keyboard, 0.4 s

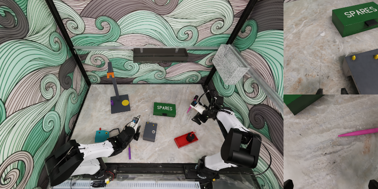R 393 775 458, -23 87 45, 71 -16 68, 93. L -31 784 376, 42 46 78, 88 0 -47, 23. Camera 879, 0 77 64, 100 0 0

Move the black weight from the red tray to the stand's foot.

R> d6 r4 s10 k6 q8 l4 L> d55 r4 s21 i1 e9 l1 x1
